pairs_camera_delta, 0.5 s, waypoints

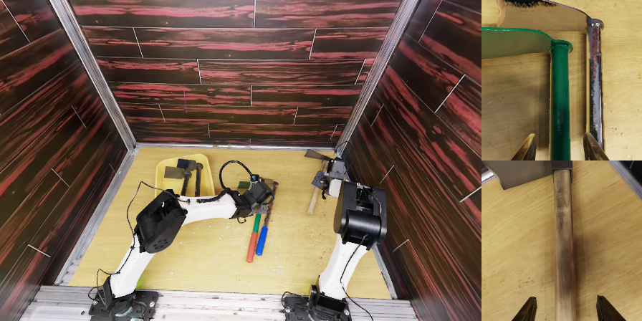R 372 95 958, 18 1 98, 87 46 -16, 49. L 76 175 888, 31 8 95, 95 2 -31, 37. Camera 826, 0 -68 -73

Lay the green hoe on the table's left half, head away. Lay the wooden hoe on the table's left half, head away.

R: position x=-9 y=+30 z=+32 rotation rx=-4.6 ry=-1.3 rz=+0.1 | L: position x=+7 y=+31 z=+28 rotation rx=-1.6 ry=-1.9 rz=+2.2 grip=-1
